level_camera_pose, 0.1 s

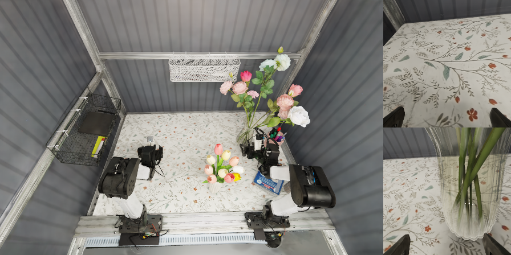R 333 793 511, -31 37 87, 95 18 26, 80. L -252 831 517, -18 42 89, 98 16 13, 93. Camera 891, 0 78 63, 100 0 0
R583698378469537587595518526080 L437708379482542589598516513093

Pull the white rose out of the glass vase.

R586685376476517596596519521051
